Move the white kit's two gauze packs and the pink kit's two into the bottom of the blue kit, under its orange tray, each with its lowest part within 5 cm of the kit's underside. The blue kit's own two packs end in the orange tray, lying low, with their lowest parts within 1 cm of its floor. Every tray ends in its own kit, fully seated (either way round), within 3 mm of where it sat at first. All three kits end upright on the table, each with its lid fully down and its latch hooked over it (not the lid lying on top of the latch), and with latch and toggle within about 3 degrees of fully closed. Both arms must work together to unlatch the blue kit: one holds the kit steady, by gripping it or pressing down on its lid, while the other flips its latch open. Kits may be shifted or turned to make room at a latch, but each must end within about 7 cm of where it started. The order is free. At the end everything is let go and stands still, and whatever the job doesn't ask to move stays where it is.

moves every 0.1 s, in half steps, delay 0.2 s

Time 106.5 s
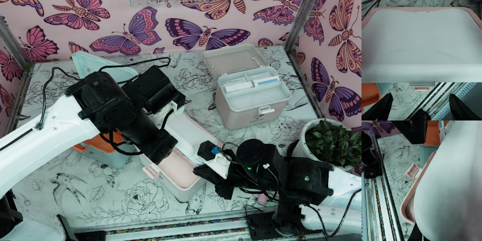C556 R508654313420552529533498594000 L484638325524593526575499434076

R492500499 L506512501544494458500
R494500499 L508518505544494460500
R494502499 L510518505544494458500
L507516507544494458500
L508510505544494456500
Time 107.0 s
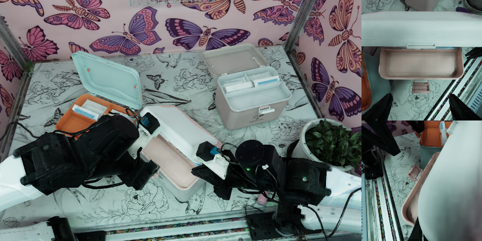C556 R507653313419551529533498595000 L478645319544576547575498434076

R502504502 L508506505544494456500
R502504502 L508512499540498456500
R502504502 L511520493536500457500
R502504502 L512504497527500468500
R502504502 L520498506520500478500
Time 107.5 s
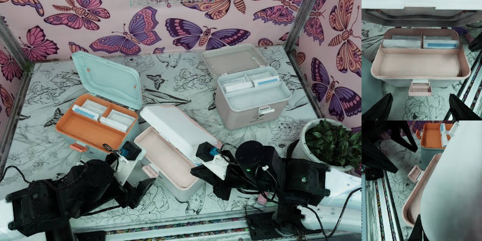C556 R507653313418550529532498595000 L475655315559552562574495433076

R502502502 L523498516515498485500
L521512516511500491500
R502504502 L515512511509500495500
L513506511506500497500
L511504511504500498500
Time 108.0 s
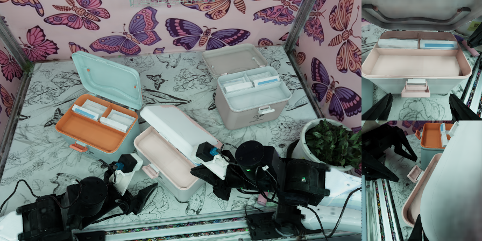C556 R507653313418550529532498595000 L477660315564540565573493432076

L509510511502498502500
L509516507
L508516505500500504500
L507514507
L505514509500500504500
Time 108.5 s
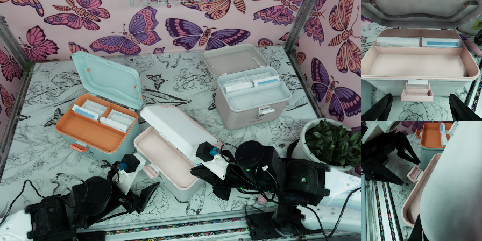C556 R507654313418550529533498595000 L478663316563540566574494433076

L505512507
L508506503
L508502501
L508500499
L506500499
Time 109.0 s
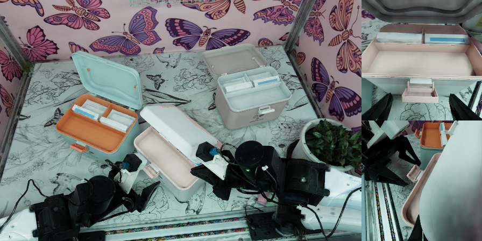C556 R507654313419550529533498594000 L478665318561542567575495434076

L506502499
L506502499
L504500498
hold
hold
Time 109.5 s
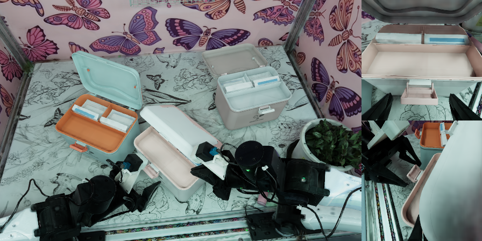C556 R507654313419550529533498594000 L478666318561541567575496434076

L502498498500500500460
L500498500500500500460
L500498500500500500473
L500500500500500500488
L502498500500500500488
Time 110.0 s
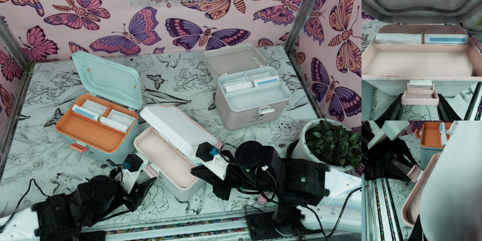C556 R507654313419550529533498594000 L478666318561541567575496434043

L500500500500500500488
L500510500496500504490
L498520498491500507490
R513486507498506496500 L498520498491500507490
R525474516497510492500 L498518496491502507490
R531452531498516496500 L499518494493502507490
R530430541502522502500 L497516494493502507490
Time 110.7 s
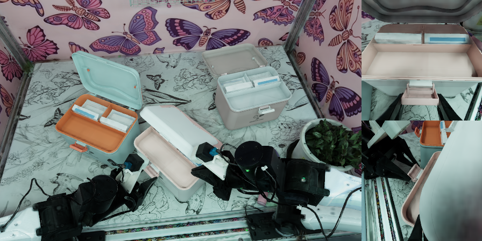C556 R508654313420552529533498594000 L478666318561542567575496434043

R532428547504524504500 L497516494493502507490
R533424555505528509500 L497518494493502507490
R536424562507532511500 L497518492493502507490
R536428564509532511500 L497518492493504507490
R524440546509522511500 L497518492495504508490
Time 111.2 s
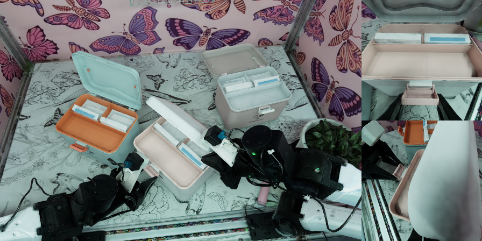C556 R514648320427557538546499589000 L478666319560542568576495435043

R522446544511522511500 L497518492495504508490
R520450542511520511500 L499516492495504506490
R522448544511522511500 L497516492495504506490
R516450538511518511500 L497516494495504506490
R513454531511514509500 L499514492496504504490
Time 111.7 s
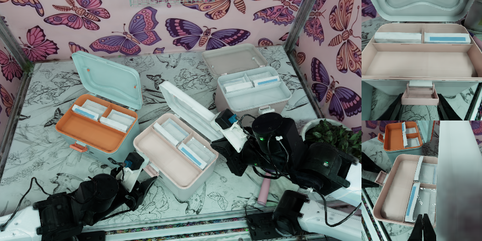C556 R520644328433556549558499581000 L478666319560543567576496435043

R511458527509512509500 L501512494
R513460527509512509500 L501512494
R511462527509512507500 L499512494
R510462523509510507500 L501512494
R508462523509510507500 L499512494
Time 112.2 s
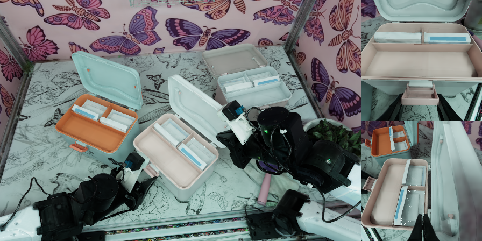C556 R523642332437555555565499576000 L478666319560543567576496435043

R510464523509510507500 L498510496
R506466521509508507500 L498510496
R502466516509506507500 L498510496
R499466512509504507500 L499510494
R499466512509502507500 L499510494
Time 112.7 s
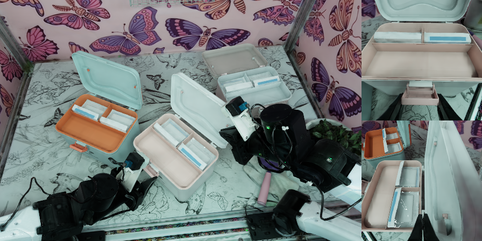C556 R525642334440555558569499573000 L478666319560544567575496434043

R499466512509502507500 L498510496
R497466510509502507500 L498510496
R495470508508502505500 L498510496
R497480506506500503500 L498510496
R500492504 L498510496
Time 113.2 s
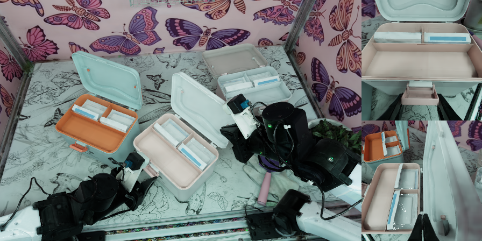C556 R525640335439553560570499572000 L478666319560544567575496434043

L498510496
R500504498 L498510496
R500504498 L498510496
L498510496
R500504498 L498510496
L498510496
L498510496
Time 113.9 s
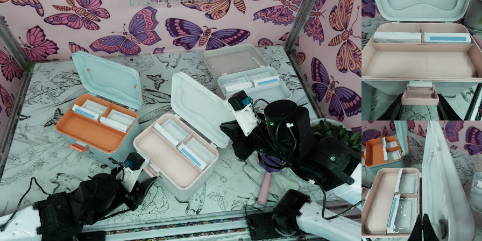C556 R525637336439551561570498571000 L478666319560544567575496434043

L498510496
L498510496
L498510496
L498510496
L498510496
L498510496
R494512475496492496500 L496504496
R488520455493482493500 L496498496498500504490
R506512440491484491500 L496492496
R528500438491492493500 L498488498
R533466445492500499532 L498488500500498500518
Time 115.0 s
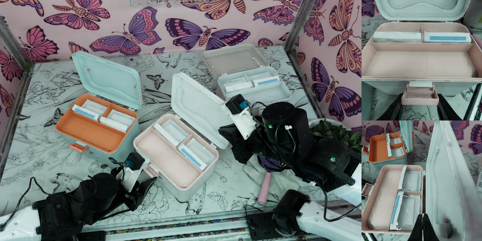C556 R524639333437553557566498575000 L478666318560545566575496434043

R526440454494504503532 L500488502502498498519
R517454471494506503521 L500486504504496496514
R485490487487506493500 L495446512507488489500
R454524498480506480500 L487420513507482487500
R434532502476504476500 L483400514506478484500
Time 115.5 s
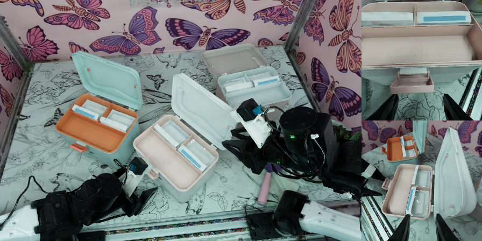C556 R526630323433552553562500578032 L477672314559556558571497430060

R428532515478508474500 L485390533506468478460
R435528524482512478500 L479404548502460478460
R442522523486512481500 L479420556500456480477
R443526527484510478500 L474428564500452482500
R445532533482510474500 L478426566498450480500
